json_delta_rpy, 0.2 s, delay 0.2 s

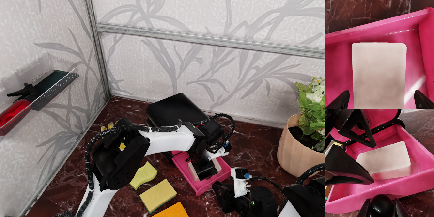R 324 -61 34, 64 69 -34, 59 -72 -36, 31. L 379 6 54, 27 -21 -94, -82 -57 -11, 83. Camera -110 29 760, 72 20 -66, 27 -96 0

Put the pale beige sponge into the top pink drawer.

{"right": {"grip": 0.00}, "left": {"position": {"x": -0.1, "y": -0.4, "z": -6.0}}}
